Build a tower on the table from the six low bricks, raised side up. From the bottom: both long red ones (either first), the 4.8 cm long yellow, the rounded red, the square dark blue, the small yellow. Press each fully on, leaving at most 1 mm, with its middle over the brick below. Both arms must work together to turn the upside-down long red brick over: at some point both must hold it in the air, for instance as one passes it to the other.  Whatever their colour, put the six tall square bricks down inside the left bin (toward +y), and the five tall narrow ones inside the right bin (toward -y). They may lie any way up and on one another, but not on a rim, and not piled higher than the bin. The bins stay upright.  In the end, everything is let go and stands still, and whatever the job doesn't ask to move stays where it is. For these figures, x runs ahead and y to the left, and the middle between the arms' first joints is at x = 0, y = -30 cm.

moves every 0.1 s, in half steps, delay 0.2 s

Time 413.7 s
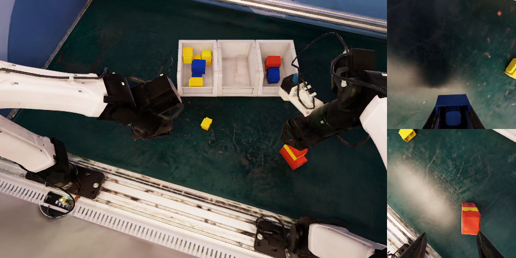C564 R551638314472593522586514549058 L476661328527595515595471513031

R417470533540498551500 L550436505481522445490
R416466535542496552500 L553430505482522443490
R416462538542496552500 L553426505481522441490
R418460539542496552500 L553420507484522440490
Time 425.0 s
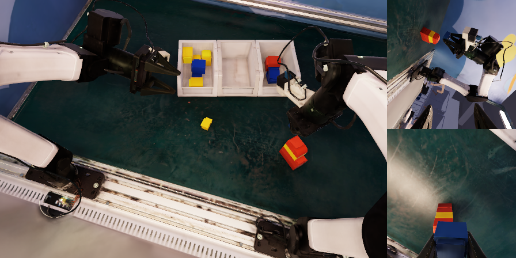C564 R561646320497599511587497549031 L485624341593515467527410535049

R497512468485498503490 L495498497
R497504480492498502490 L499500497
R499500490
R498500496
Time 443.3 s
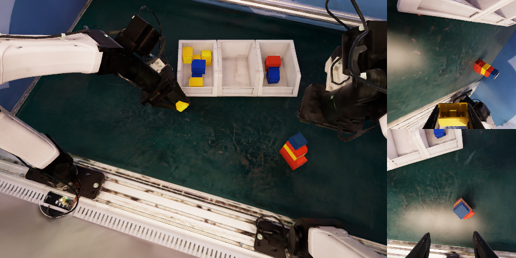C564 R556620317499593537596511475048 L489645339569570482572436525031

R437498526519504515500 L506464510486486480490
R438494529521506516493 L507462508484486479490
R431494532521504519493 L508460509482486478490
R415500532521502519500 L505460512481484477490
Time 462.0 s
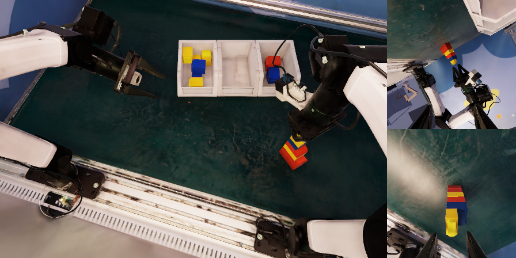C564 R559638313501600500587499550032 L475632343589540478539455580049

R498480503
R499480506507500499500
R500482509509500500500
R500482509509500500500
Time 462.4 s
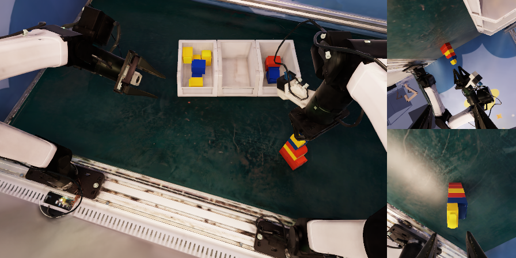C564 R559637312501600499587499550032 L475632343589540478539455580049

R500482509509500500500
R499484506507500499500
R500492504
hold
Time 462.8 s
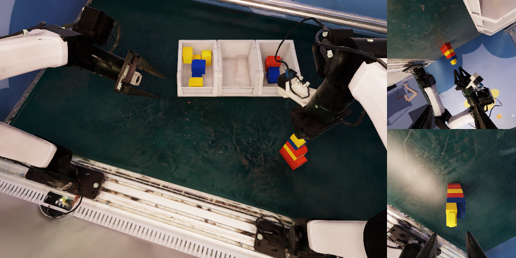C564 R559635313501600502587498549032 L475632343589540478539455580049

hold
hold
hold
hold
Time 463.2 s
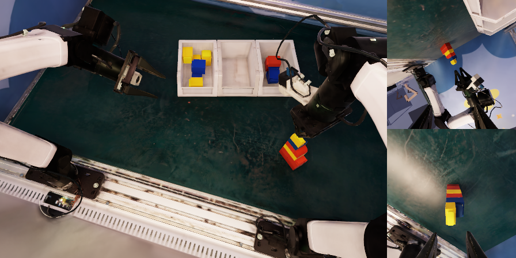C564 R559634313501600503587497549032 L475632343589540478539455580049

hold
hold
hold
hold
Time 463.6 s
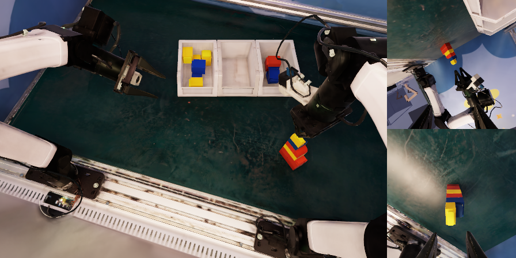C564 R559634313501600503587497549032 L475632343589540478539455580049

hold
hold
hold
hold
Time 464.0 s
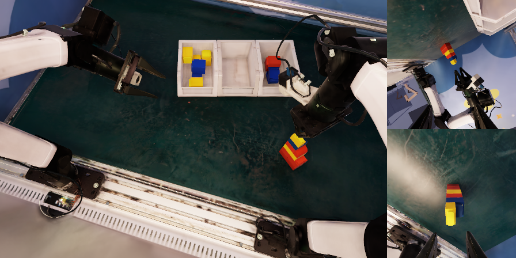C564 R559634313501600503587497549032 L475632343589540478539455580049

done
